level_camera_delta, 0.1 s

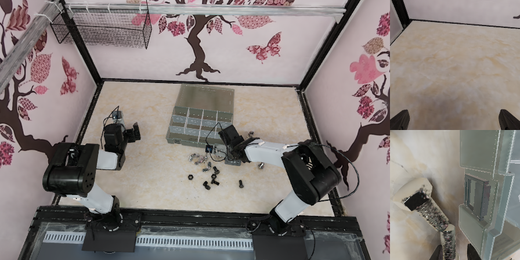R 163 863 452, 0 89 45, 14 -45 88, 22. L -307 804 556, -8 39 92, 100 -1 9, 88. Camera 897, 0 83 55, 100 0 0

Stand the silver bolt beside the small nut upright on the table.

R503513498498500499499 L500500500500500500500
